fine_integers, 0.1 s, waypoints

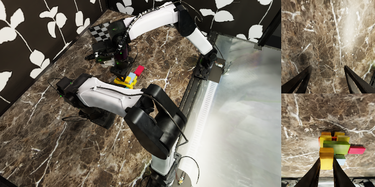R 321 3 78, -2 -2 -100, 1 -100 2, 28. L 292 235 98, -1 -17 -99, -100 1 1, 80. Camera 27 455 740, 24 -51 -83, -91 -42 0
32132,252,7780,31194,107,-259,2804,29172,23455,9771,21154,-21414,1682,7950

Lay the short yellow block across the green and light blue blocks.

32266,315,7808,31334,-12,-77,4098,29177,23496,9761,21226,-21382,1633,8032
